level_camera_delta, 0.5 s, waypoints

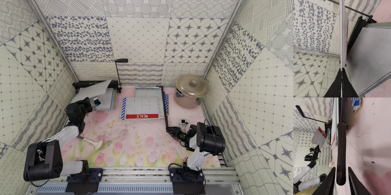R 167 845 395, -79 27 55, 32 95 0, 32. L -403 675 540, -7 15 99, 32 94 -12, 3. Camera 888, 1 77 64, 100 -1 0

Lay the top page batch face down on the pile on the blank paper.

R500500500500500500500 L489550506501505538498
